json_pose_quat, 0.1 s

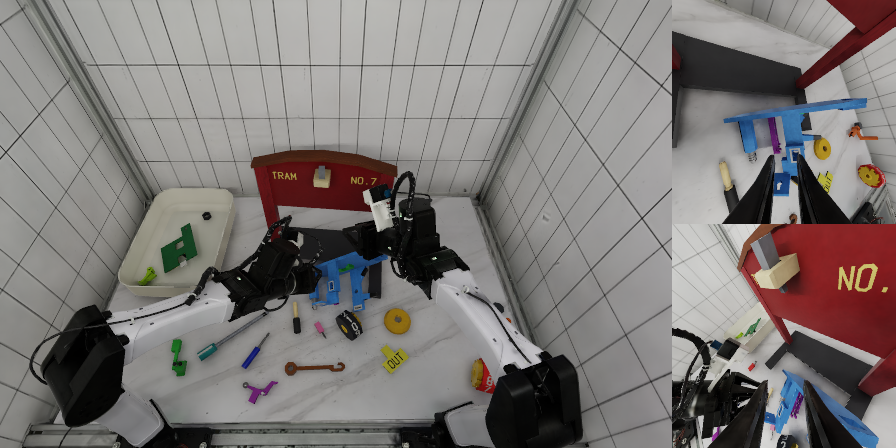R 378 -105 268, 62 68 -39, 59 -73 -35, 35. L 335 -11 151, 57 -51 -65, -20 -85 49, 22. Camera -120 -62 880, 64 0 -76, 0 -100 0
{"right": {"position": [0.378, -0.105, 0.268], "rotation": [0.317, -0.813, -0.185, -0.452], "gripper": 0.035}, "left": {"position": [0.335, -0.011, 0.151], "rotation": [0.274, 0.907, -0.016, 0.319], "gripper": 0.022}}

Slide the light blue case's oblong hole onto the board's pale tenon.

{"right": {"rotation": [0.318, -0.812, -0.186, -0.452], "gripper": 0.034}, "left": {"position": [0.340, -0.017, 0.170], "rotation": [0.319, 0.894, 0.011, 0.316]}}
